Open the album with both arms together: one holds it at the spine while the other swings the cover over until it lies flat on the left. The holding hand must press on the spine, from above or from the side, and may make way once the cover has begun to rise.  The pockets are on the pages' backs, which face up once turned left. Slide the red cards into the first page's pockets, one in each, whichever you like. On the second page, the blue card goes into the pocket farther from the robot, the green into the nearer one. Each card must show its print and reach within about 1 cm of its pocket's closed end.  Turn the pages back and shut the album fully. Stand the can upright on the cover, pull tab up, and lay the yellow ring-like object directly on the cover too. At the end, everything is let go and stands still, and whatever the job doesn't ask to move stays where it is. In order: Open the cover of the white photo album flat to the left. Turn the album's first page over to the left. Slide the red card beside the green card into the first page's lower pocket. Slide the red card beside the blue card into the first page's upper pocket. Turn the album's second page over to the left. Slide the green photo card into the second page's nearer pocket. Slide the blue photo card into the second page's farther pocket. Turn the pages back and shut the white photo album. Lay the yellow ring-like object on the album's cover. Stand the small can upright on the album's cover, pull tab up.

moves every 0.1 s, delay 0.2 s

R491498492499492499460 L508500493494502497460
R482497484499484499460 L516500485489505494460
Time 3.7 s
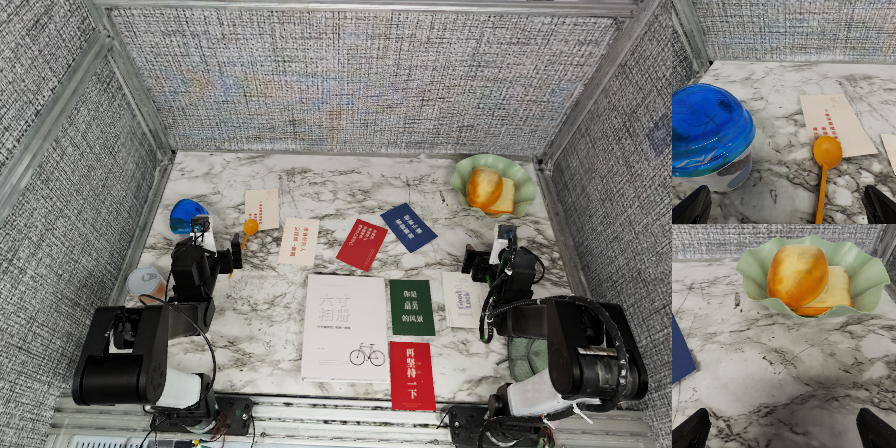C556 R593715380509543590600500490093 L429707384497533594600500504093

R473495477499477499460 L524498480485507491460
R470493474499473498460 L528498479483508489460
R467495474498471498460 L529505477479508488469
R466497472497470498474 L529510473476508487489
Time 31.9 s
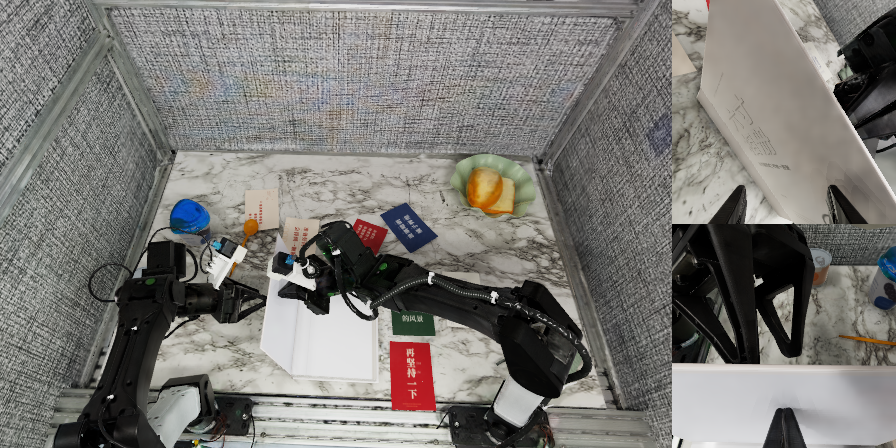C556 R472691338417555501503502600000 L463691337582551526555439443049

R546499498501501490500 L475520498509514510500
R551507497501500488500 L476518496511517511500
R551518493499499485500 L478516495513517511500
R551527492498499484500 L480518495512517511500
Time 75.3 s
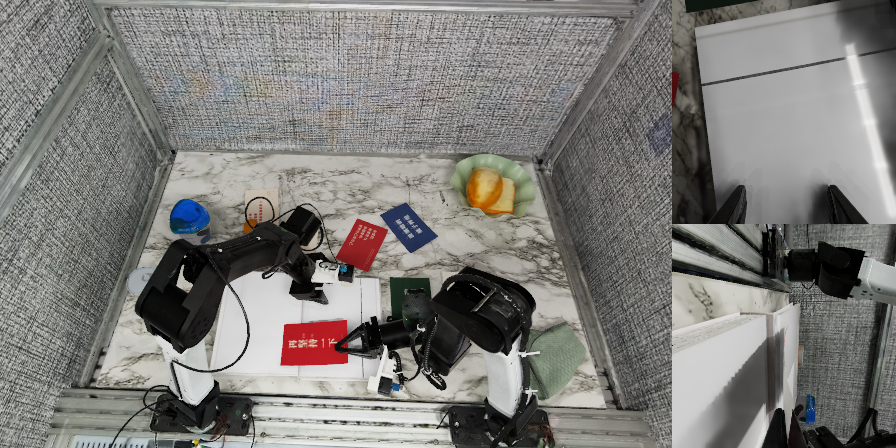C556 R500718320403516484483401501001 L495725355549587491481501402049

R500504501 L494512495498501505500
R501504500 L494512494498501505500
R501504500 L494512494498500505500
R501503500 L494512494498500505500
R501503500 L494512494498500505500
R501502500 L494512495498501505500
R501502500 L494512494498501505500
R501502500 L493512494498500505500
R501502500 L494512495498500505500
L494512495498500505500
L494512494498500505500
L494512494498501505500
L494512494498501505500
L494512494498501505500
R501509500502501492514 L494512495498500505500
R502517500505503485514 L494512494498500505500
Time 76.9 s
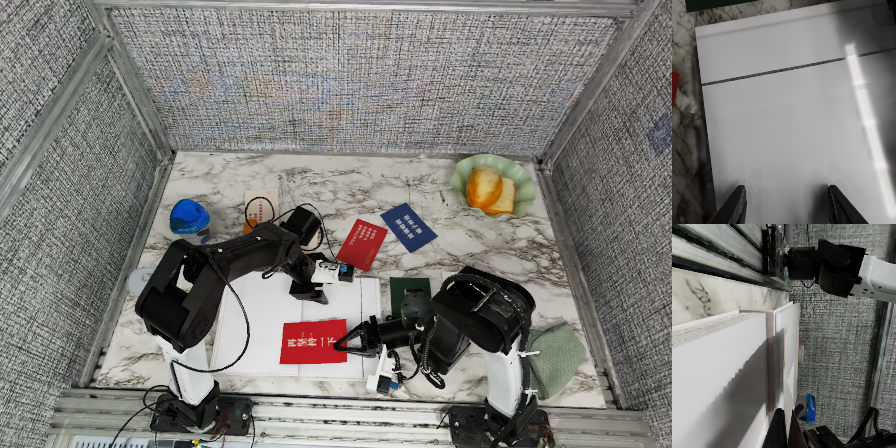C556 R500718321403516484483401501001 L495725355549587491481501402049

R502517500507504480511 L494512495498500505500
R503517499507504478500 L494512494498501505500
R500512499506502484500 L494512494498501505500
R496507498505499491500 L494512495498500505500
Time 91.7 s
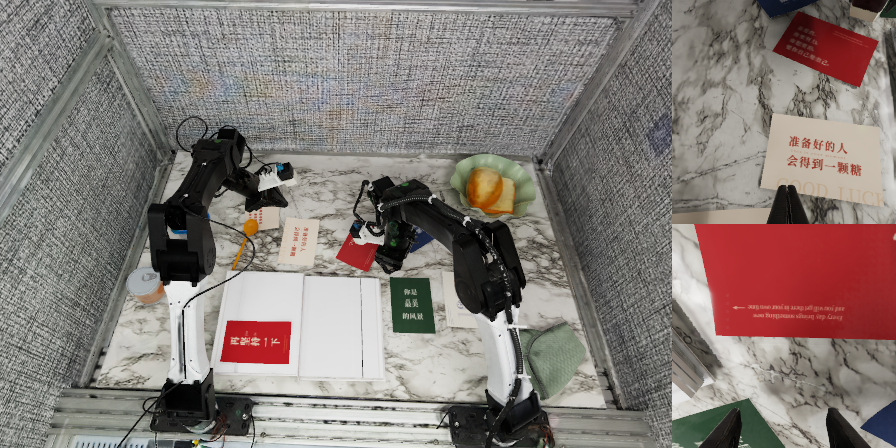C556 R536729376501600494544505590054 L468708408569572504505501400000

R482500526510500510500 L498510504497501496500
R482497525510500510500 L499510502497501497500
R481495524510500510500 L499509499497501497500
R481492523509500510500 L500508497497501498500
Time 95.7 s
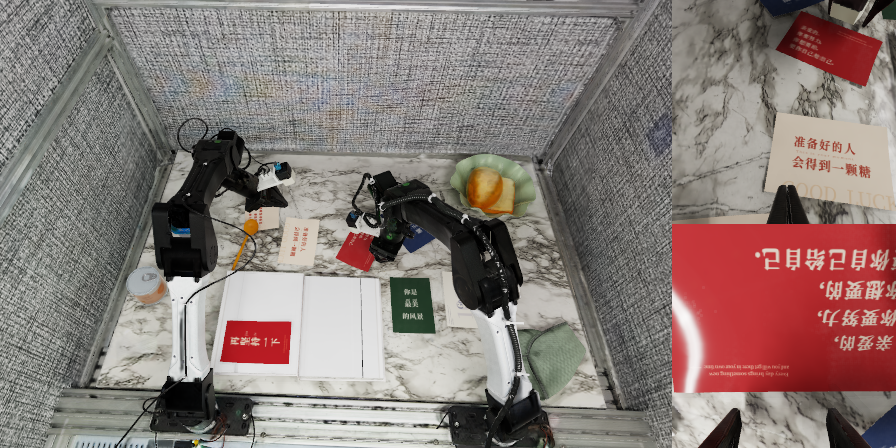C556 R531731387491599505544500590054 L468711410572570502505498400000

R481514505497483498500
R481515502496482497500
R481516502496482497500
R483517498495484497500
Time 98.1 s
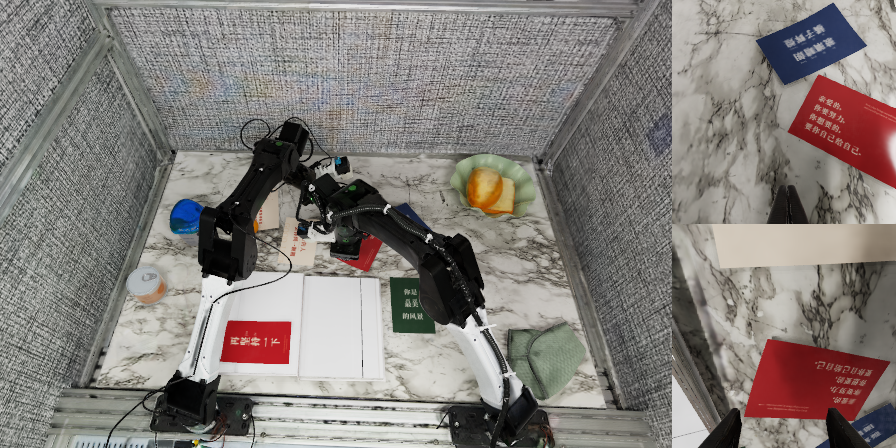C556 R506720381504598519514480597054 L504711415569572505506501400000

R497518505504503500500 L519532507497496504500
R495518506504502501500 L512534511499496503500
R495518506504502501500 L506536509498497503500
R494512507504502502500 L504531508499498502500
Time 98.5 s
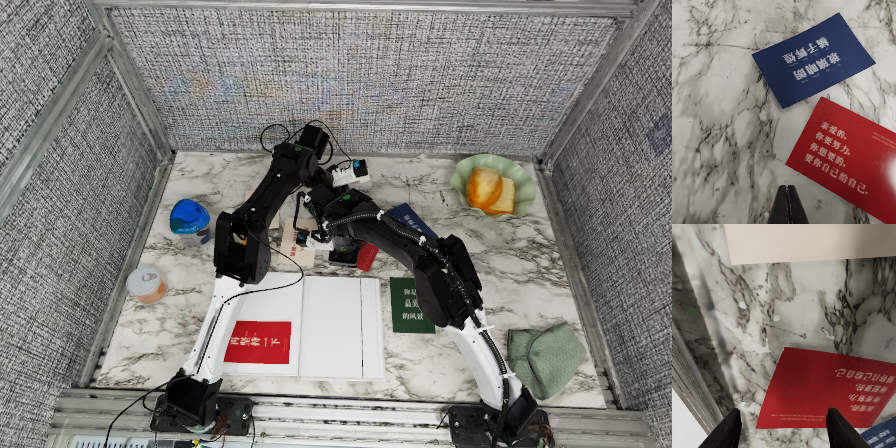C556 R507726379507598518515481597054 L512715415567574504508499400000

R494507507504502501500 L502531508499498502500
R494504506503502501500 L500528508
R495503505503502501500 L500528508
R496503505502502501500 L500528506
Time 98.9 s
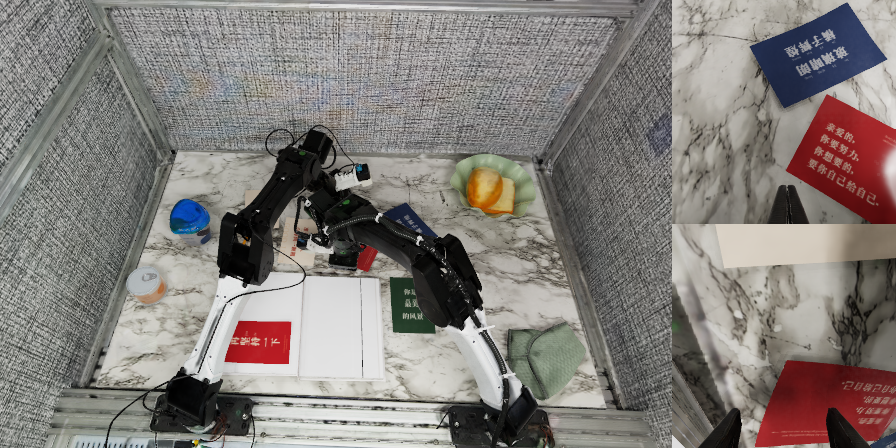C556 R507728380506598519515480597054 L512719415567574504509498400000

R496503504 L500524506
R497503503 L499523506
R497503502 L499524505
R498503502 L499524505499499502500
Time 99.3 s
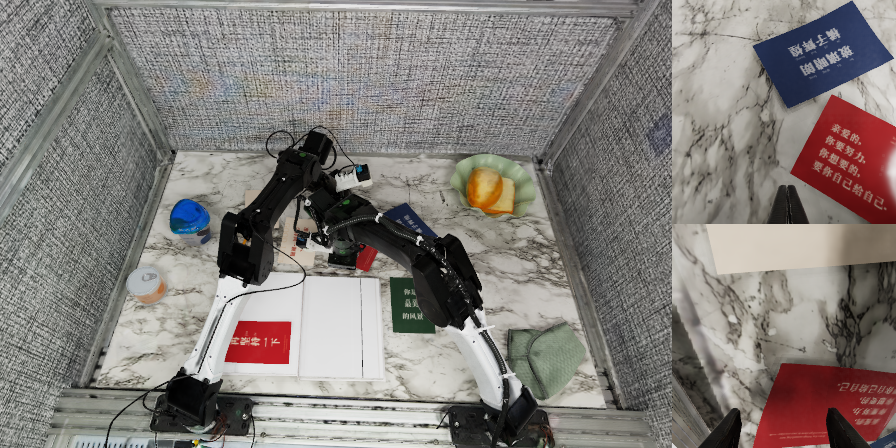C556 R507728381505598521517479596054 L513720416567574505509499400000

R499504501 L499523504
R499504501 L499520504
R499504501 L499511503
R499504500 L500502502
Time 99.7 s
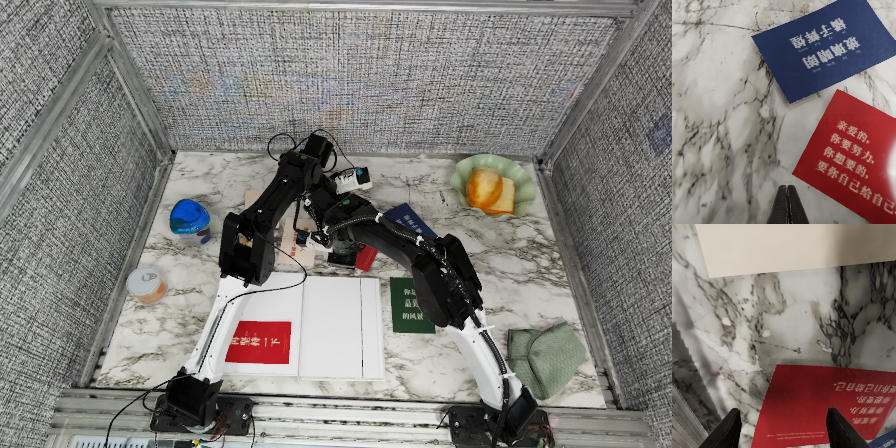C556 R507728381505597522518478596054 L512724416566575504509498400000

R500504499 L500496502
R501503499 L501496501
L500496500
L500496500
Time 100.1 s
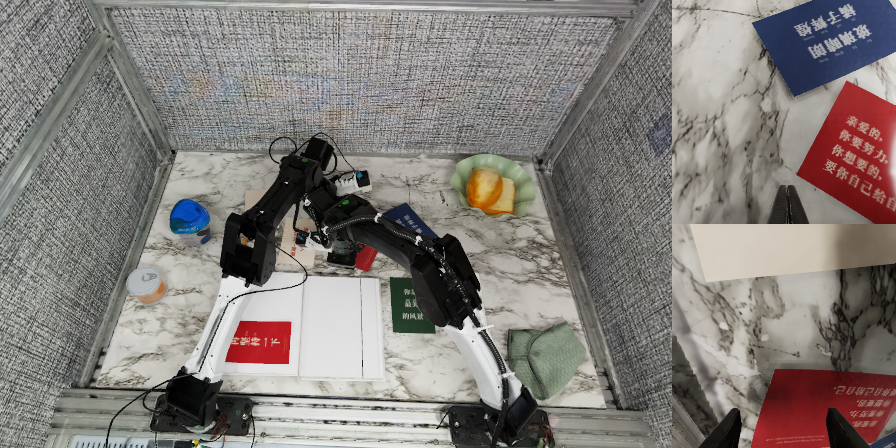C556 R506728382505597522518478596054 L512727417566575505510498401000

L500497500
L500496500
L500496499
L500497500
L501497500
R493499509502494500486 L492486499500502497500
R485498519503488501486 L483477499501504494500
R479496528504483502490 L478468498501506491500
R478495529504480502500 L472460499502507489500
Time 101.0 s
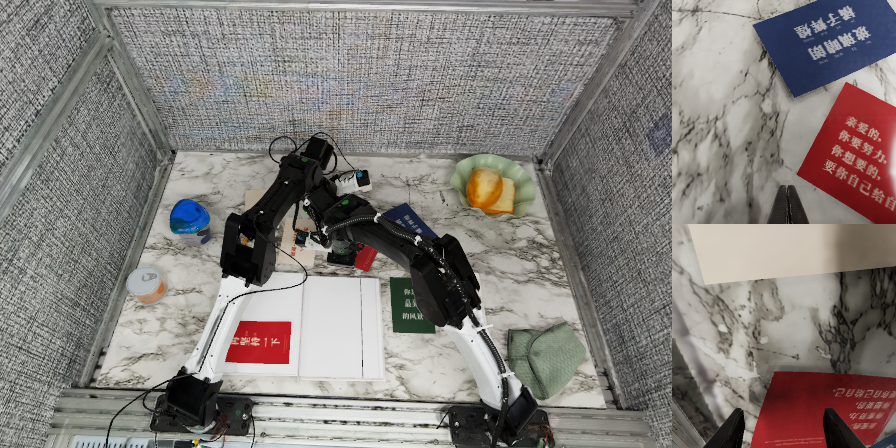C556 R504729384504597523515476596042 L512726417566575504509497400000

R486500521503483501500 L481462499503506491500
R494507512501488500500 L494471495503506493500
R500510503499492499500 L502486491500505496500
R499509500498495500500 L507491489500505497500
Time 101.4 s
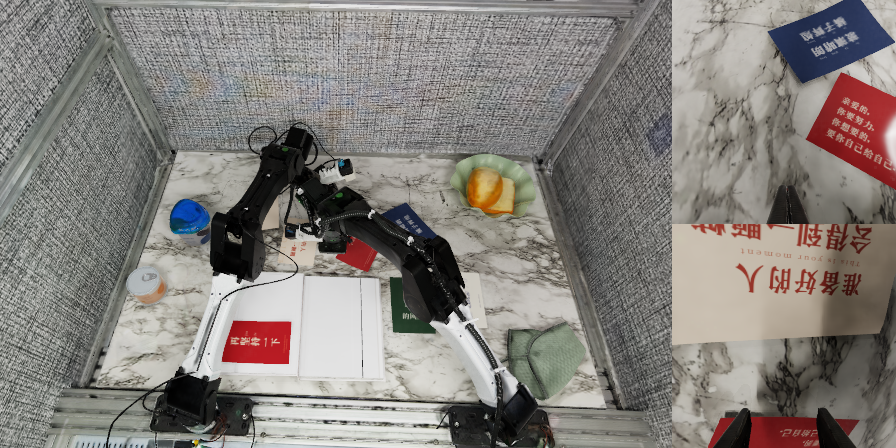C556 R499728392499596529502471596042 L503719420571570505508498400000

R499507500499497501500 L507490492500504497500
R500507500 L506490493501504497500
R501509499 L505489496501503497500
R501508499 L503490498502502498500
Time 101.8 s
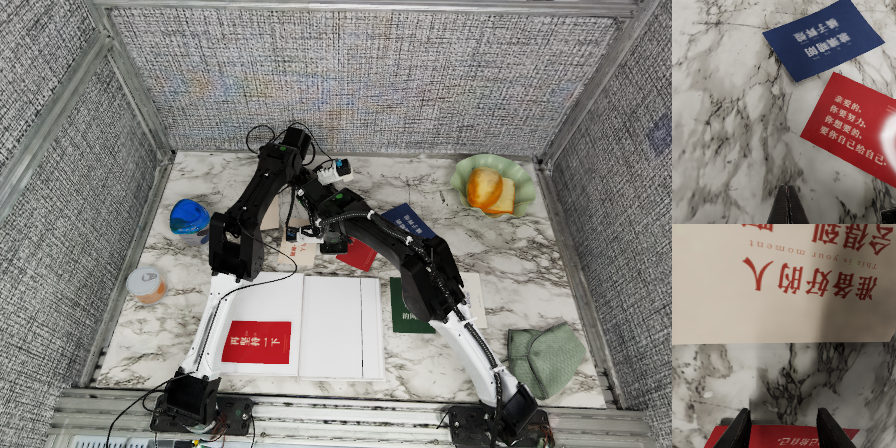C556 R499731392499596529498471596042 L503718418572569502506496400000

R504505498 L501492499
R507503496 L500495500
R511504493
R515504491497499500500 L500504501
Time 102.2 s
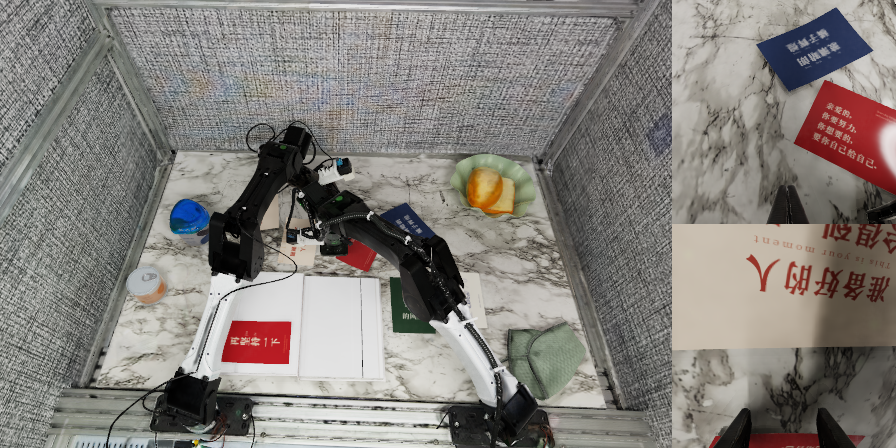C556 R499732392498596529497471596042 L504715417573568501504498400000

R518504489497499499500 L500507501
R520504486496499498500 L500506501
R523504484495499497500 L500505501
R523504484495499496500 L500505501
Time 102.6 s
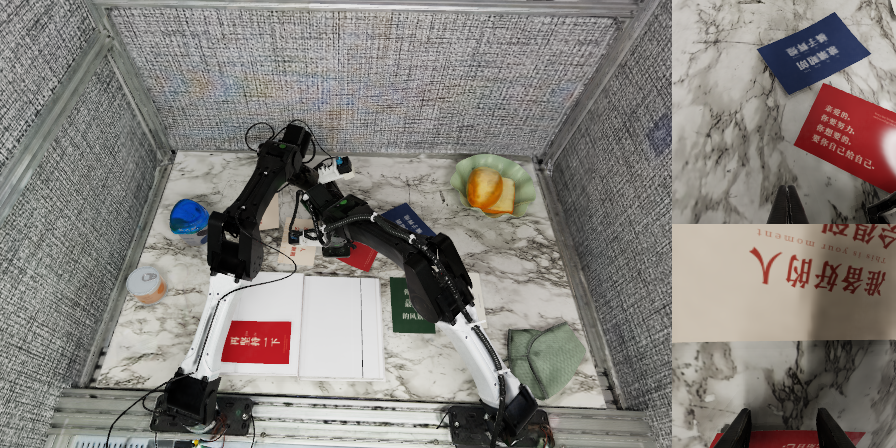C556 R501732391496595532498468595041 L504714417574568502503499400000

R523504485495500497500 L500504501
R523504485495500497500 L500505501
R523504485495500497500 L500504501
R522504486495499497500 L500505501
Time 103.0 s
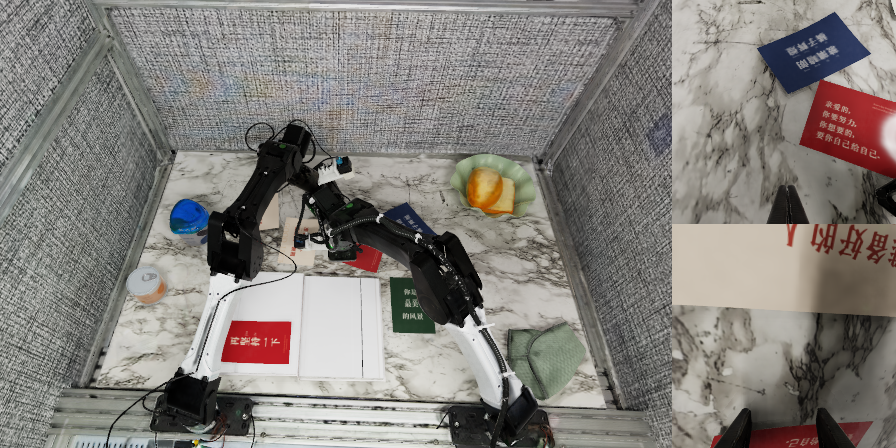C556 R504732389497595531498469595041 L504714417574568502503499400000

R518499488495499497500 L512507496
R514495490495499497500 L525510491
R511487490495499497500 L536510489
R510478490495499497500 L541497491
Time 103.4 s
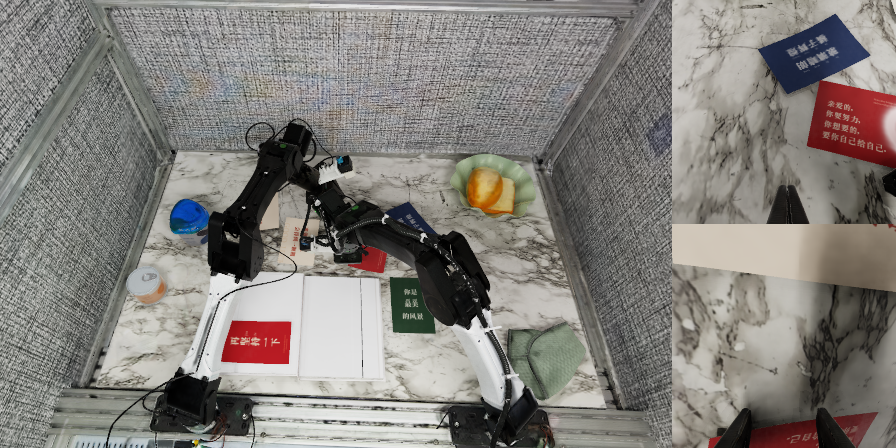C556 R507732387498595531498469595041 L505715417574567501503499400000

R519478487496500498500 L537491501504498499500
R524479487497501500500 L527497506503496500500
R523481489 L514499509503496500500
R521481491499501502500 L505508510502496501500
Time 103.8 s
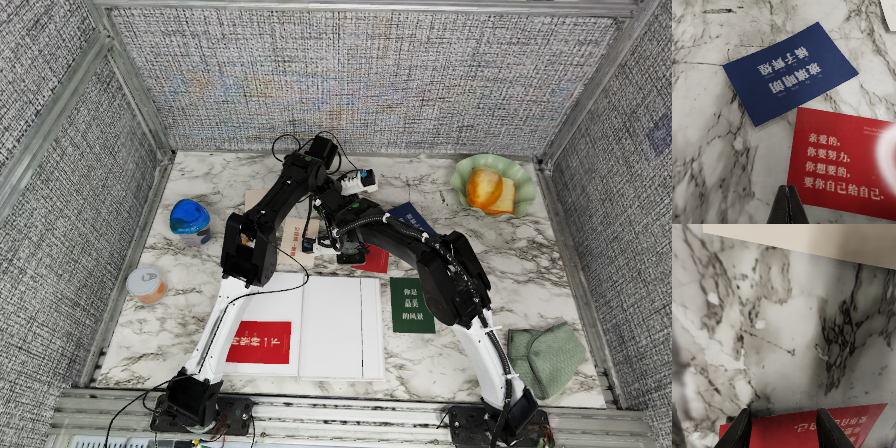C556 R511731383502597525497475597041 L521719411574567497499497400000

R517482492 L498517509500496502500
R516485490500500502500 L497521508499496502500
R513485492 L497521506499497502500
R507484497501500503500 L496519505498497502500
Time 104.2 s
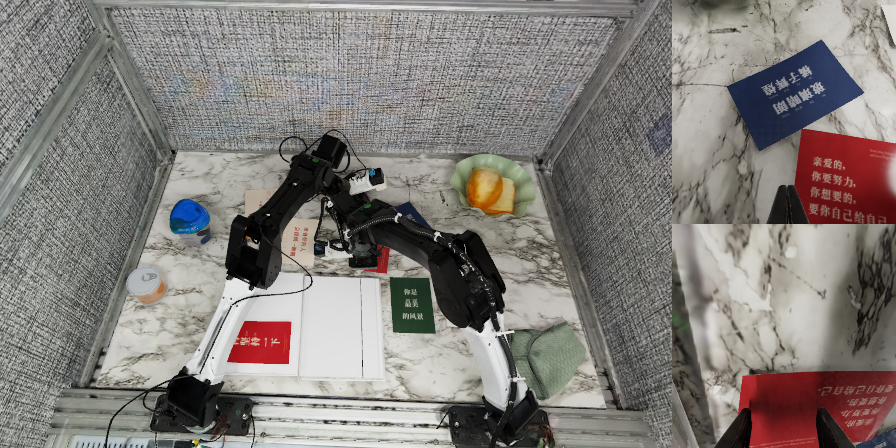C556 R519730380505597522499478598041 L524719412575567500500499400000

R505485498502500504500 L496519505498497502500
R504487499502499504500 L496520505498497502500
R505488498501499504500 L496519505499497502500
R504489498501499503500 L496519505499497502500
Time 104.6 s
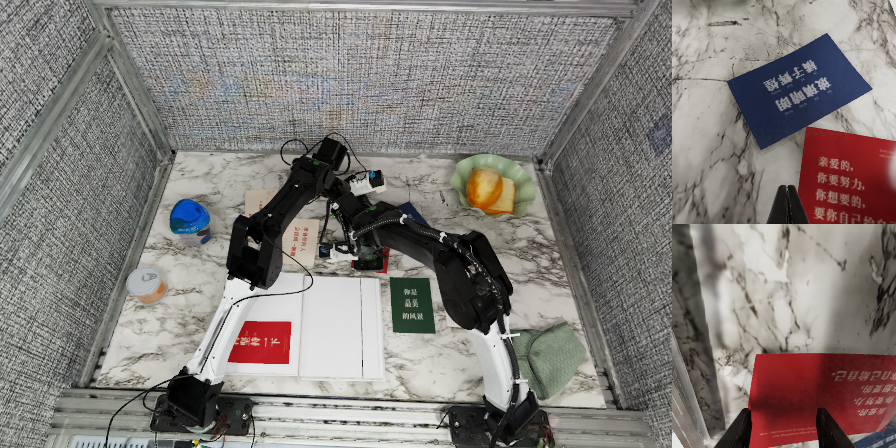C556 R521730379506598521499479598041 L524721413574567500501499400000

R504488498501500504500 L496520505499497502500
R503488498501499504500 L496517504499497502500
R502486499502499504500 L495516504499498502500
R500485500502499504500 L494514503498498502500
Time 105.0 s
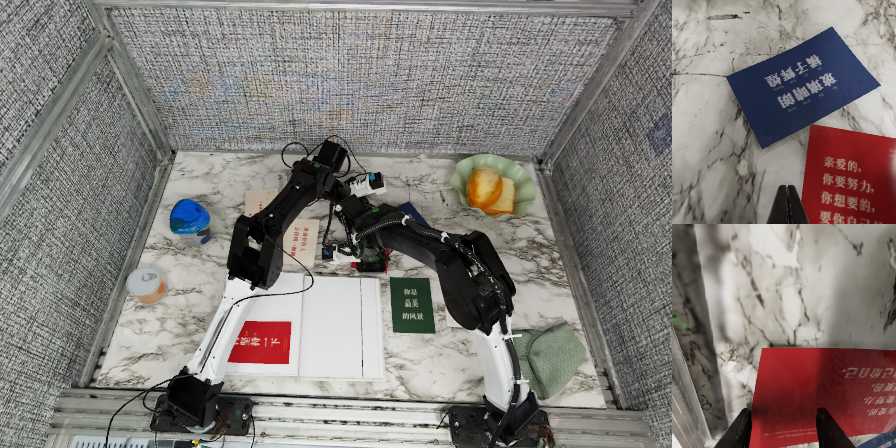C556 R522731378506598521500479598041 L524723413575567500501499400000

R499485500502499504500 L494512503499498502500
R499485500502499503500 L495508503
R500485499502499503500 L496506503
R500487500501499503500 L496506502
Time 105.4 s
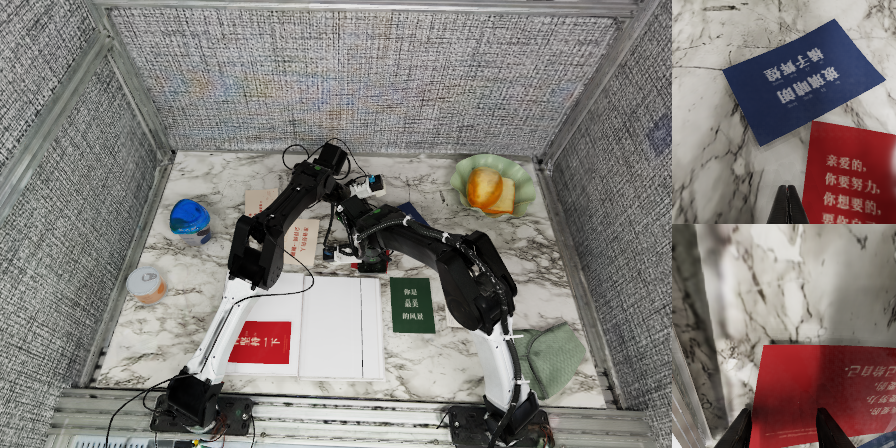C556 R523731378505598521500479598041 L524726413574567500501498400000

R500492500 L497506501
L498505500
R500502499 L498502501
R500502498
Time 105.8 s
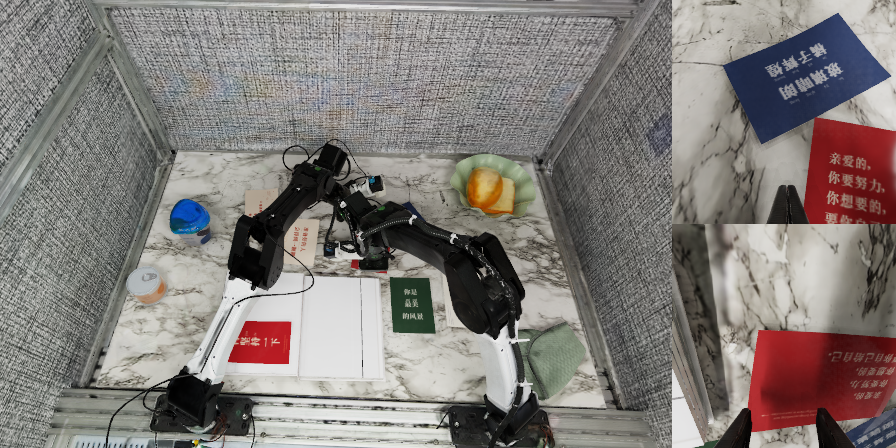C556 R523727378502597523500477597041 L524727413574568501502499400000

R500502499
R500502499
R500502499
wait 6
R499501499500504500500 L505499499500499500500
R499501498500507500500 L508499498500498501500
R499501497500510500500 L511500497500498502500
R499501496500511499500 L512498498500497502500
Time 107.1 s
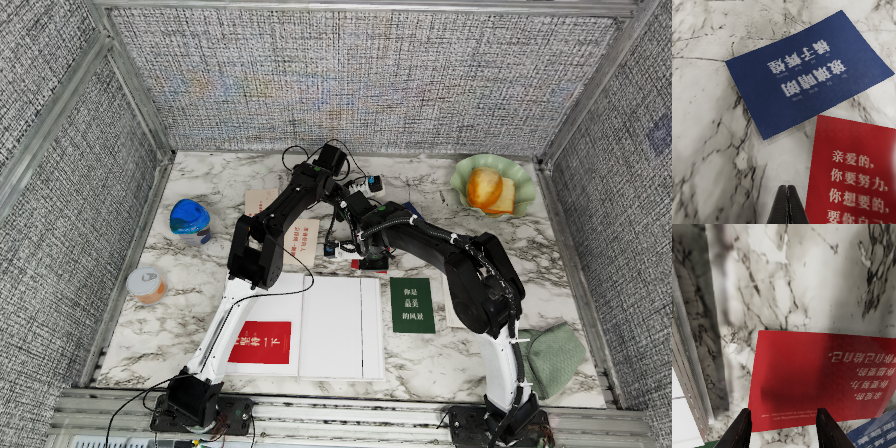C556 R523727378502597523501477597041 L523728414573568501503498400000

R498501495500512499500 L516494496501498502500
R497501495500512499500 L518494496501498502500
R498505498501509499500 L513498496
R499509500501507499500 L508502497
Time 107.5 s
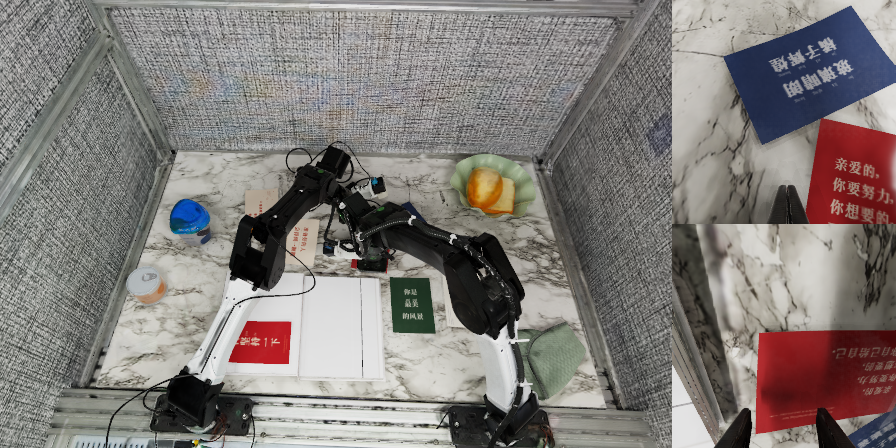C556 R522727376503598522511478597041 L526729413571570502507497400000

R500510501501504498500 L504502499
R501512500500503498500 L503498500
R501513500500502497500 L502496500
R501513500 L502498499
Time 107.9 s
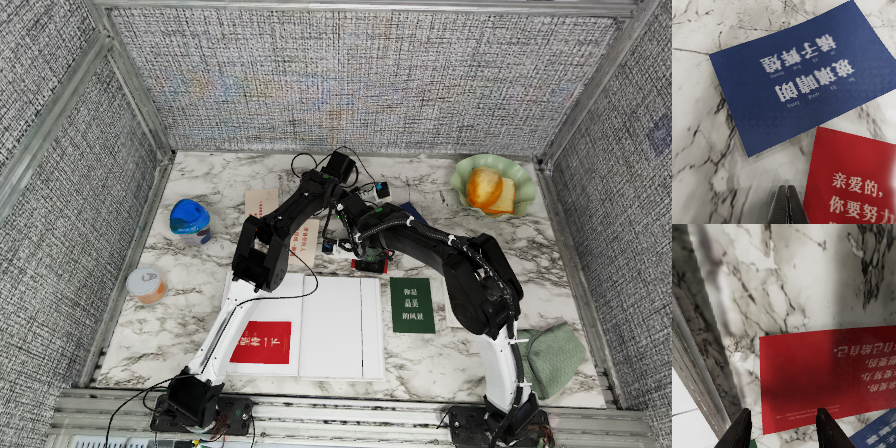C556 R522727376504598522515478596041 L527732412571570502507496400000

R501513500 L501500498
R501513500 L501502497
R501513499 L500504496
R501514499 L499507494
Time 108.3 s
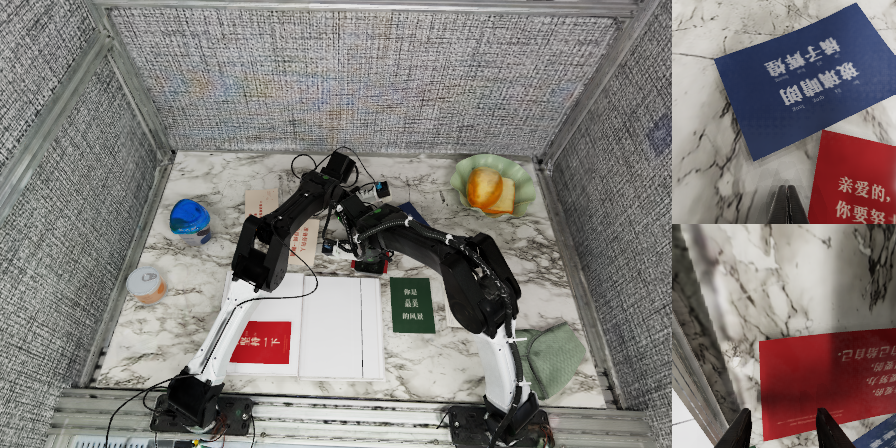C556 R522729376504598521516478596041 L528732413572569504507498400000

R502515498 L499510492499499503500
R502513498 L499510492499499503500
R502512498 L499510493498499504500
R501510499 L499510492497500504500
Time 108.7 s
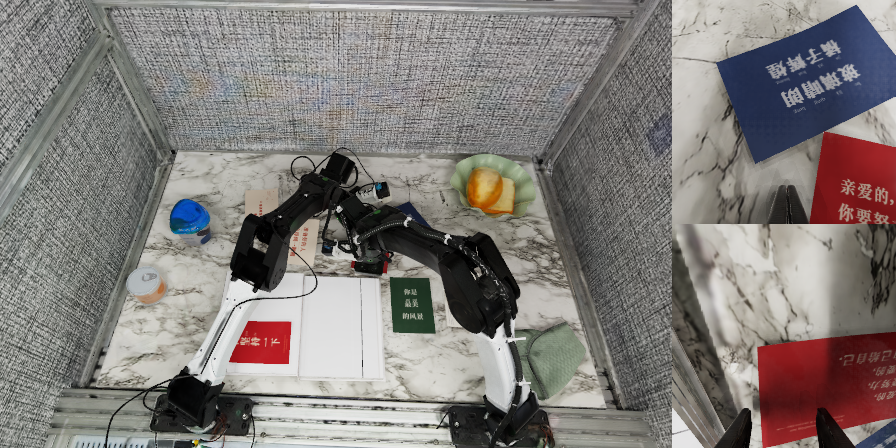C556 R522730377504598522516478596041 L528732413573568505507500400000

R501510499 L499510492497500504500
R501510498 L499510492497500504500
R502509498 L499510492497500504500
R501508498 L499510493497500504500
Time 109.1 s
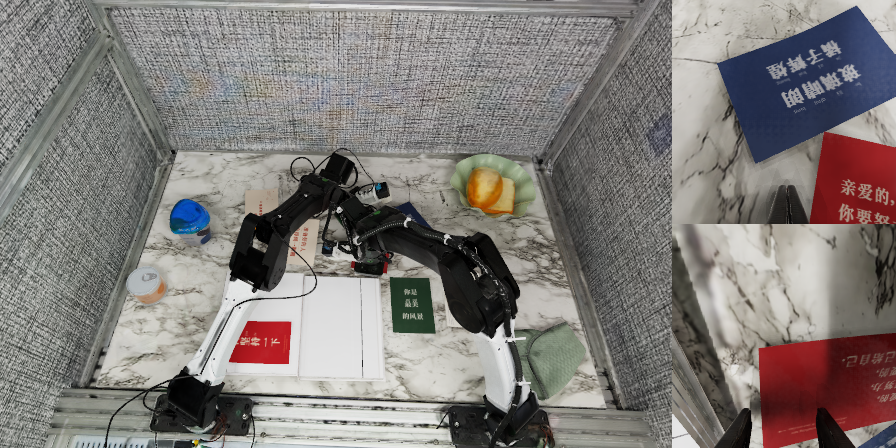C556 R522731377504598522516478596041 L528732413573568506507500400000

R501505499 L499509492497500504500
R501502500 L499509493497500504500
R501502500 L499508493497500503500
R501503500 L499508494497500503500
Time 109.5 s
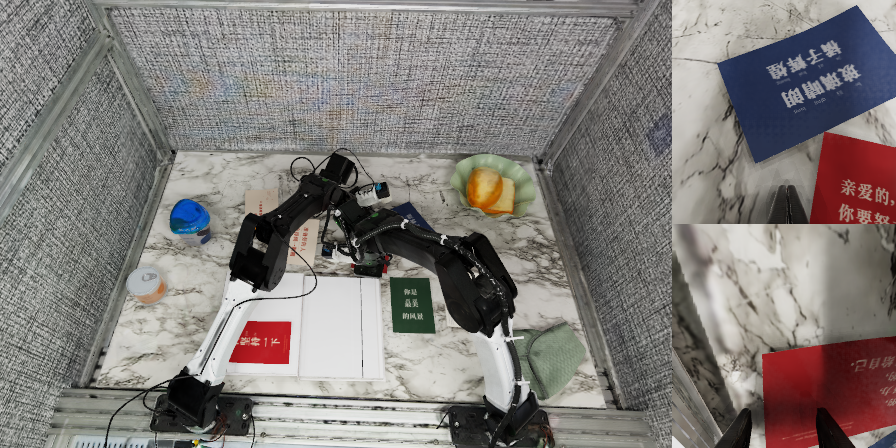C556 R522732376506597522516478596041 L528732413573568506508501400000

R501502500 L499508494497500502500
R500502500 L499508494497500502500
R501502500 L499508494497500502500
R501502500 L499508494497501502500
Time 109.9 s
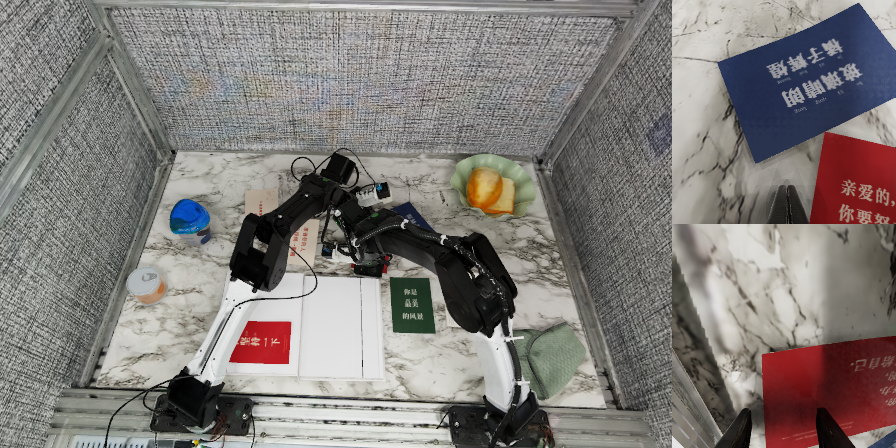C556 R522732376506597522516477596041 L528732413572569507508501400000

R500502500 L499508494497501501500
R500502500 L499508494497500501500
R500502500 L499508494497500501500
R501502500 L499508494497500501500
R500502500 L499508494497501501500
L499508494497501501500
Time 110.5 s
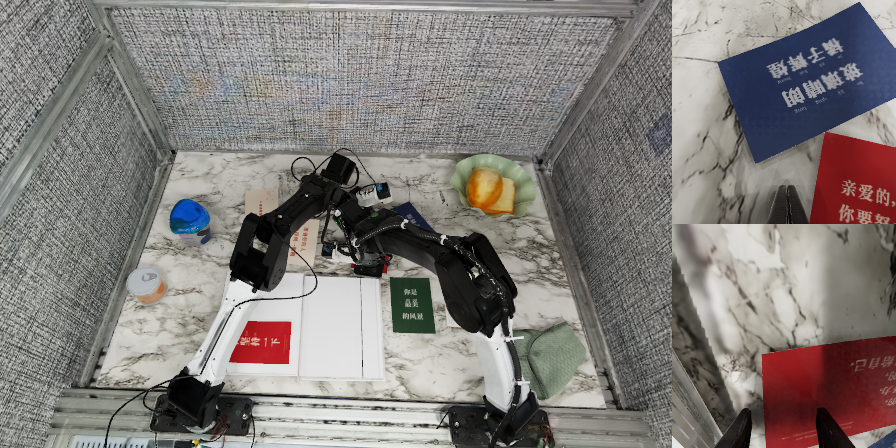C556 R522732376506597522516477596041 L528732413572569507508502400000

R501504501 L499508494497501501500
R501507503 L499508493496500501500
R501507505 L499508493497500501500
R501507507 L499507492497500501500
R501507508 L499508493497500501500
R500506508 L499507494497500501500
R501507509 L499507495497500501500
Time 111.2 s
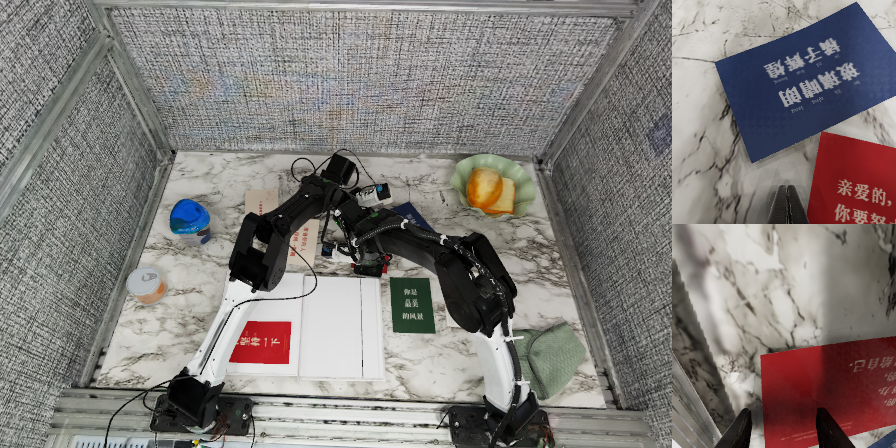C556 R522732377506597522516477596041 L528732412572569507508502400000

R502507510 L499507495497500501500
R503507510 L498508495497500501500
R504507510 L498507495497500501500
R505507510 L499508495497500501500
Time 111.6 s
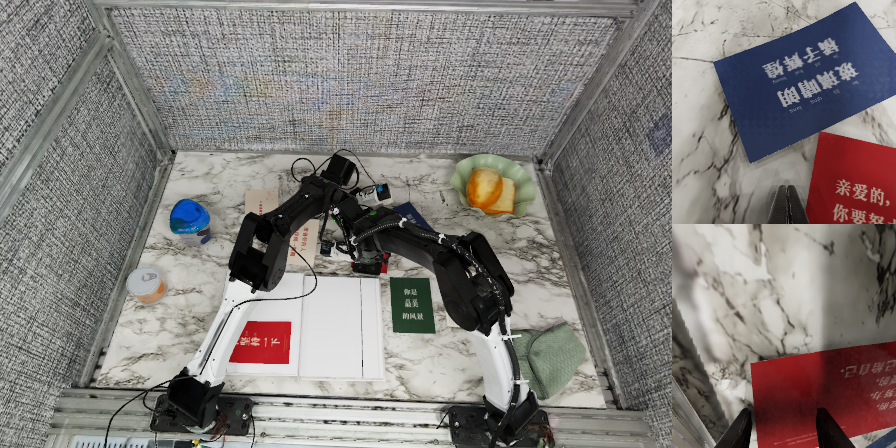C556 R521732378506597523516477596041 L528732412572569507508502400000

R506507510 L499507495497500501500
R506502510 L498508495496500501500
R507497510 L498508495497500501500
R507491510 L499507495497500502500
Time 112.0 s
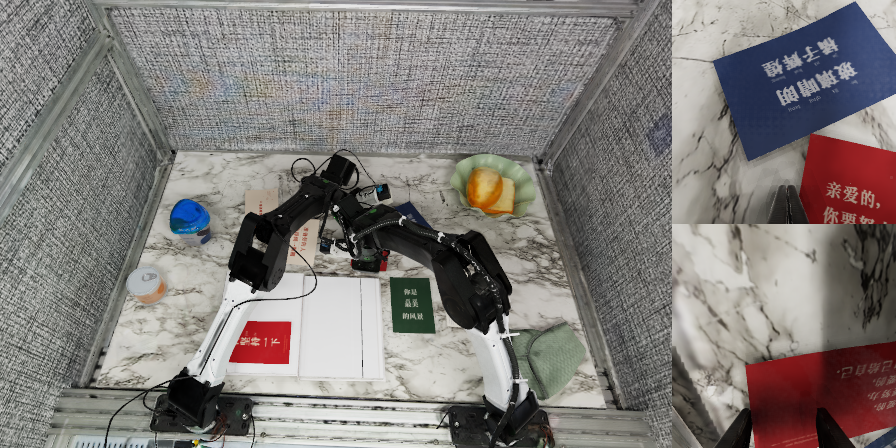C556 R521732380506597523516476596041 L528732412572569507508502400000

R508485511497500500500 L498508496497500502500
R508475514499500501500 L498507495496500501500
R508466516502501501500 L499507495496500501500
R507458520505501501500 L499508495496500501500
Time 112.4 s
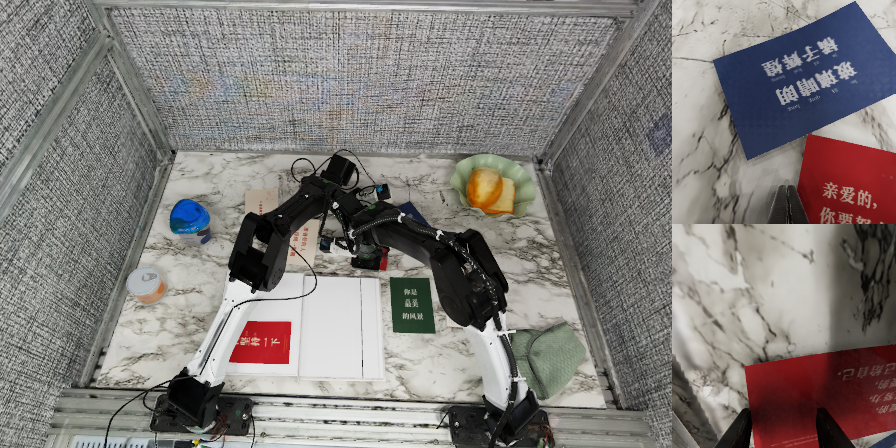C556 R521732380507598519515480597041 L528732412572569507508502400000

R504454523507500502500 L498508496497500502500
R504455525508500502500 L498508496497500502500
R505461528514501501500 L499507495497500501500
R506466531520501501500 L499507495496500501500
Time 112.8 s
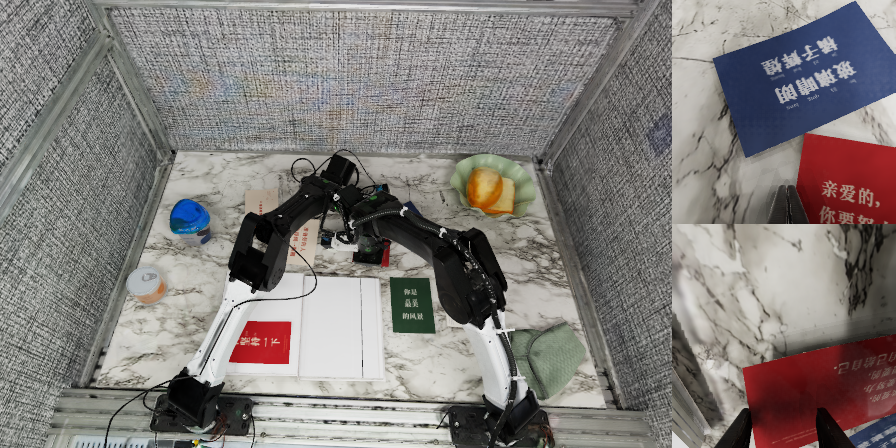C556 R522727381508598516515483597041 L528732412572569507508502400000

R507470530520501501500 L499507495496500501500
R505467532526501501500 L498508495496500501500
R501459534532501502500 L498508495496500501500
R498453534539501502500 L498508495496500501500
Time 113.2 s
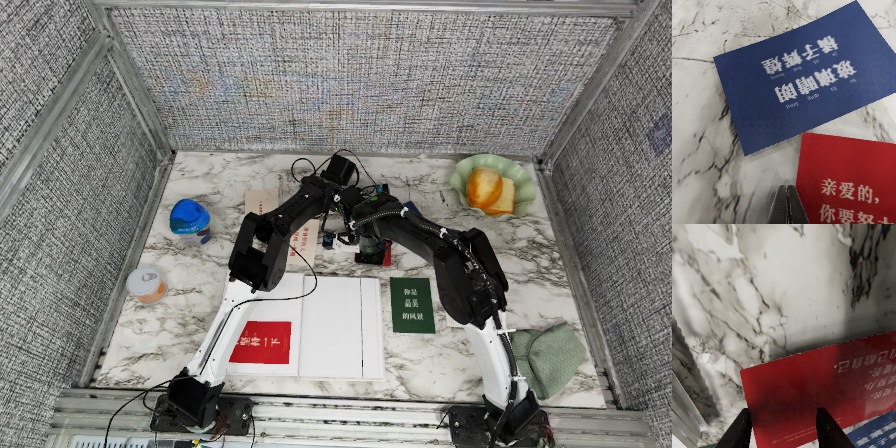C556 R524729380510598518514481597041 L528732412572569507508502400000

R495449534543501502500 L498508495496500501500
R493448534544501503500 L498507495496500501500
R493447532545501504500 L498508495496500501500
R492447530543502505500 L498508495496500501500
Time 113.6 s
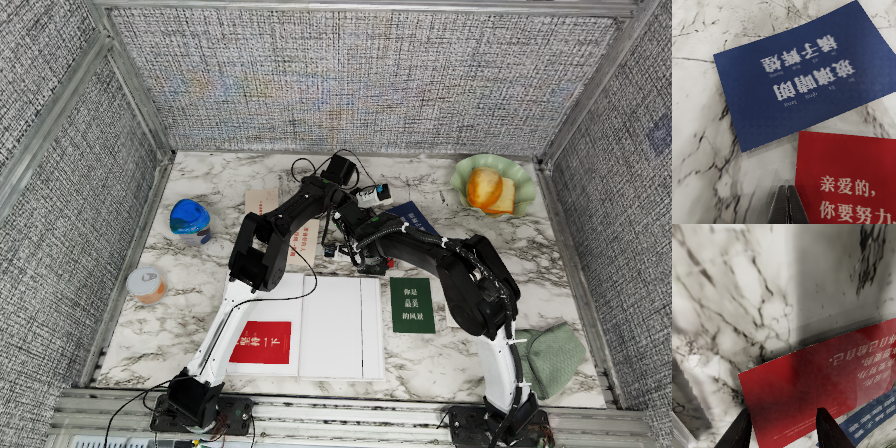C556 R525730380515592537509461592041 L528732412572569507508502400000

R492445528541502505500 L498508495496500501500
R490446524535502506500 L498508495496500501500
R489450518526501506500 L498508495496500501500
R490454515518501507500 L498508495496500501500
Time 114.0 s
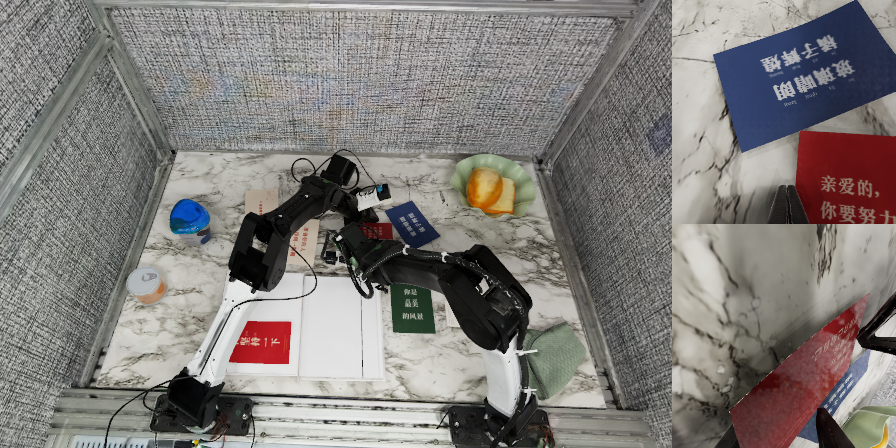C556 R527728383518576563505436576041 L528732412572569507508502400000

R492457514513501507500 L498508495496500501500
R494461511510500506500 L498508495496500501500
R495463509509500505500 L498507495496500501500
R495465507508500505500 L498507495496500501500
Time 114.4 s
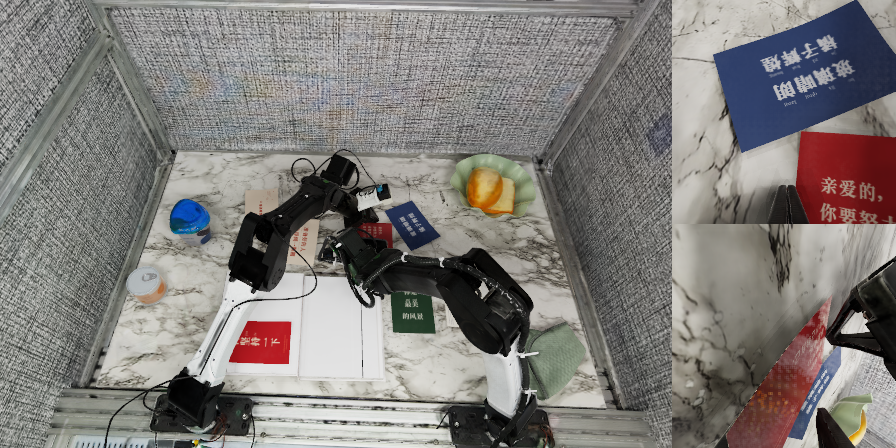C556 R525726385518568571506427568041 L528732412572569507508502400000

R496468506507500505500 L498508495496500501500
R497478504505500503500 L498508495496500501500
R498489502 L498508495496500501500
R499498501 L498508495496500501500
